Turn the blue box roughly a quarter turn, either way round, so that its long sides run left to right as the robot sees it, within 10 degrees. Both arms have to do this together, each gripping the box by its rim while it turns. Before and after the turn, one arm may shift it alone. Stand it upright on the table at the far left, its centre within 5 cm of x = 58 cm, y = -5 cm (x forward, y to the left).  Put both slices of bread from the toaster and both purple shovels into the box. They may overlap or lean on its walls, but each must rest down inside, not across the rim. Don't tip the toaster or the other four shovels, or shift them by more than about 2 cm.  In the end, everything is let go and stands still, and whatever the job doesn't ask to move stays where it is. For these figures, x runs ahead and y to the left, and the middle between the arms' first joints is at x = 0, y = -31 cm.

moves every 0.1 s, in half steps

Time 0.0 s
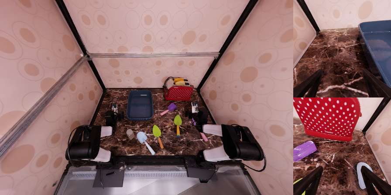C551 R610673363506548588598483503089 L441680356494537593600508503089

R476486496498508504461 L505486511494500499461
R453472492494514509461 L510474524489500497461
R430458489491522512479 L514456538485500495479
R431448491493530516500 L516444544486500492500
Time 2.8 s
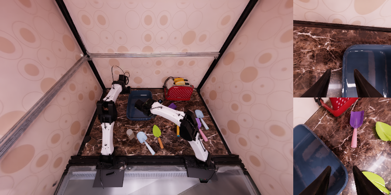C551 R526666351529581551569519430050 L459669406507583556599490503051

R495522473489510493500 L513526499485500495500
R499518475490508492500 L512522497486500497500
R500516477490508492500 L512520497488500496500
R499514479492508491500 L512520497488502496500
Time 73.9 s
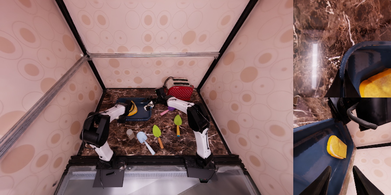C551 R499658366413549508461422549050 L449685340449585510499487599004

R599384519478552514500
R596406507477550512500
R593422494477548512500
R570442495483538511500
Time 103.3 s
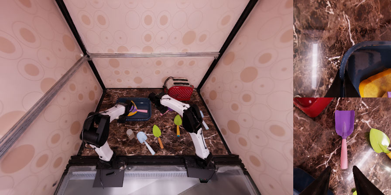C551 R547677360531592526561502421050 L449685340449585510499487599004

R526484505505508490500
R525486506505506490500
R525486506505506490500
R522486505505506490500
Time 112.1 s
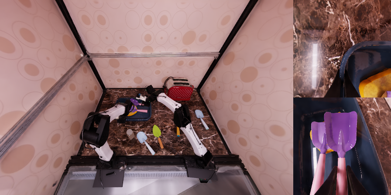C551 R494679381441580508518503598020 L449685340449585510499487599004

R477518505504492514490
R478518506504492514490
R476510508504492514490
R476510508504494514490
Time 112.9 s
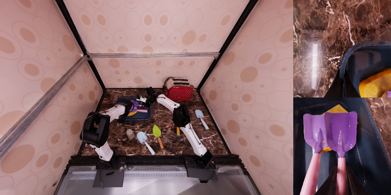C551 R494685381441580508517503598020 L449685340449585510499487599004

R478496502504494514490
R479496504504494514490
R478494502503494512490
R478490502503494512490
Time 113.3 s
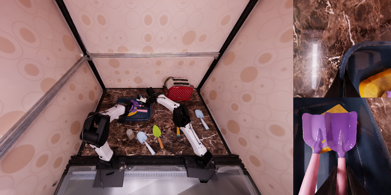C551 R493686381440579507517504599020 L449685340449585510499487599004

R479492501505494511490
R485492502504496510490
R491496501501498506490
R494498499
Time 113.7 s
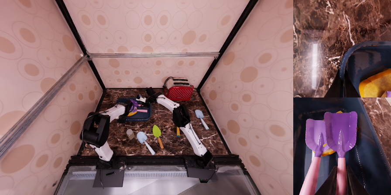C551 R491684382436576507514503599020 L449685340449585510499487599004

hold
hold
R504502500
R504502500
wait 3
R502500499499500498527
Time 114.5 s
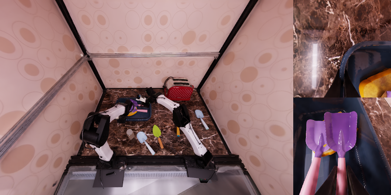C551 R491684382435576507514503599022 L449685340449585510499487599004

R502500499501500497527
R502500499501500497522
hold
hold
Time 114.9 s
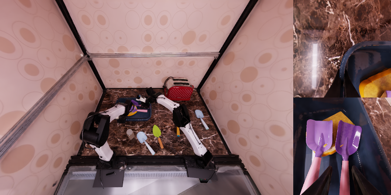C551 R491685382436576507514503599045 L449685340449585510499487599004

hold
R508470502
R514442500
R522414501
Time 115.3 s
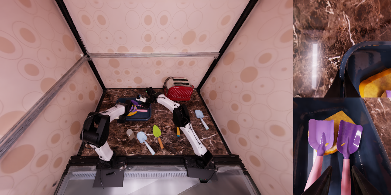C551 R492684381437577505514505599045 L449685340449585510499487599004

R527392498504502502500
R534374498507504503500
R545368489510508508500
R554372481512512511500
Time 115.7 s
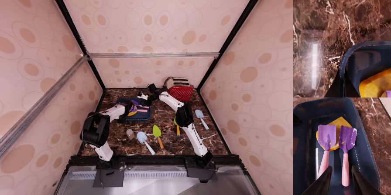C551 R498672379437578506516506598045 L449685340449585510499487599004

R560388472510516513500
R559404478514520515500 L497498511503500498498
R561420481515524517500 L492496521506500499498
R565430479515528517500 L491494531509502499498
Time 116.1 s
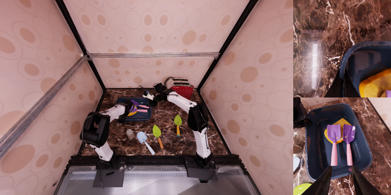C551 R509663371436576512525506597045 L449685340449585510499487599004

R564428482516530518500 L484492550511502498498
R563424484519530519500 L479492565513500499498
R563422484519530519500 L476490579516500499498
R565424483518530517500 L474490584516498499498
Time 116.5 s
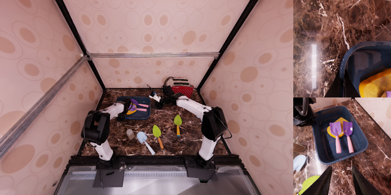C551 R521657365434572523537505593045 L447685345449585511501487599004

R568428481516530518500 L472490588516498499498
R569432478515530517500 L471490593516496499498
R548446489513522513500 L466490601516496499498
R523458502511514510500 L461490609516494499498
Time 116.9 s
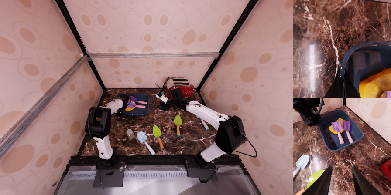C551 R531650360434567533547504588045 L443685355450586512502487599004

R505472511510508508500 L466490589516494499498
R503484508508506505500 L467490584514494500498
R504486507507506503500 L471490575512494500498
R504486507507506503500 L470490577512494500498
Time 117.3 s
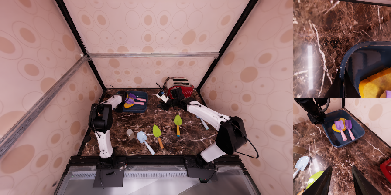C551 R531649361433566535549503587045 L439685365451586512502487599004

R503484505507504503500 L473492566513494502498
R502484503507502503500 L476492552508494502498
R500500500500500500500 L500500500500500500498
R500500500500500500500 L500500500
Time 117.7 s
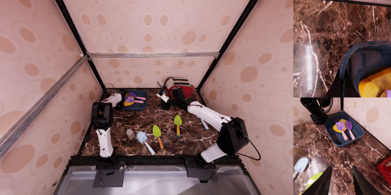C551 R532647362433564537550502587045 L438685369451586513503486599004

R500506500 L500500486
R502506499 L495500489
R500506500 L498500489
R500506500 L498500489
R499506498 L495494496507496500498
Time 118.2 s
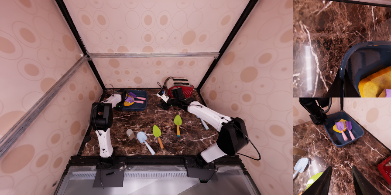C551 R532647362433564537550502587045 L438685369451586515504485599004

R499506498 L491488501517496501498
R500506500 L483486518517496501498
R500506500 L474484535514496500498
R499506498 L475484544513494502498
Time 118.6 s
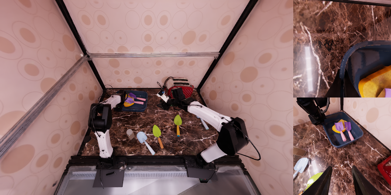C551 R532647362433564537550502587045 L438685368452586516507485599004

R499506498 L469484552514492500498
R500504500 L469484557517490501498
R500506500 L468484555517490501498
R500504500 L469484552517490501498
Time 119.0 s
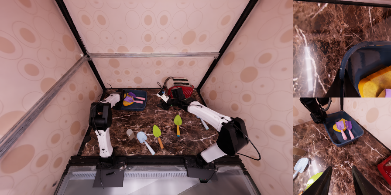C551 R532647362433564537550502587045 L436685371452586516507485599004

R500504500 L473484547515490502498
R499504498 L474488545517490504498
R500504500 L474490545517490504498
R500504500 L476490541517490504498
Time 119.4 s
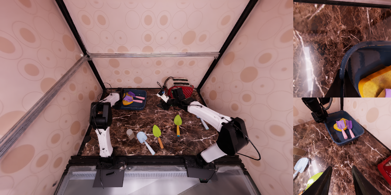C551 R532647362433564537550502587045 L435685373453587516507485599004

R500504500 L477496538507490503498
L479500534498490504498
L478500530498490504498
L481500519500490504498
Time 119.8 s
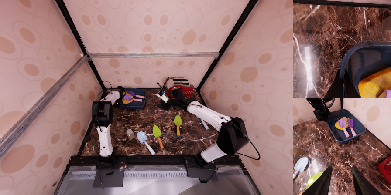C551 R532648361433565537550502587045 L434685377453587514506487599004

L483502506500492504498
L484500505500492504498
L483500506500492504498
L482502504500492504498
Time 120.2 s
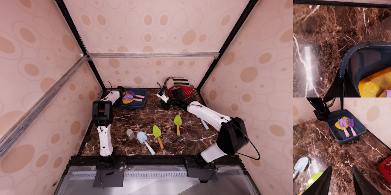C551 R532648361433565537550502587045 L434685377453587514506487599004

L483502503502492503498
L486502500502492503498
L486502500502492503498
L486502500502494503498
L488502500502494503498
L488502500502494503498
L488502500502494503498
L488502500502494503498
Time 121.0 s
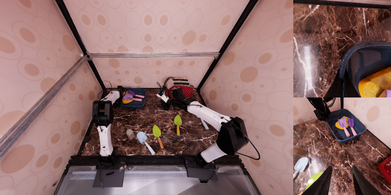C551 R532648361433565537550502587045 L434685378453587514505487599004

L488502500
L490502499
L491502501
L493502500
L493502500
L491502501
L491502501
L491502501
L491502501
L493502500
L493502500
L491502501499498503540
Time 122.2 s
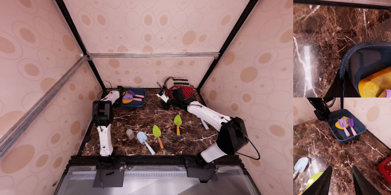C551 R532648362433565537550502587045 L433686377453587513504488599010

L491502501499498503540
L494494506504498502534
L508466528518504503509
L514456534521506503500
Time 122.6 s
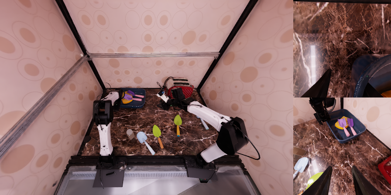C551 R532648362433565537550502587045 L430692373453588504500496600050

L509456534521504503500
L508456532518504503500
L506464525515502502500
L501456516508502502500
